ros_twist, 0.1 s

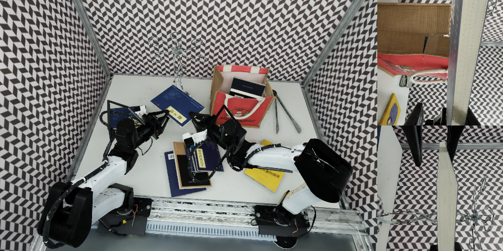R 296 57 233, 65 76 -1, 0 1 100, 8. L 302 159 222, 77 -64 -4, 4 -1 100, 28. Camera -170 45 867, 55 3 -83, 6 -100 0

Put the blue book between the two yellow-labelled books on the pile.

right_twist: {linear: {x: 0.000, y: -0.004, z: -0.005}, angular: {x: 0.00, y: 0.00, z: 0.00}}
right_gripper: {position: 0.000}
left_twist: {linear: {x: -0.002, y: -0.012, z: -0.006}, angular: {x: 0.01, y: 0.07, z: -0.05}}
left_gripper: {position: 0.000}
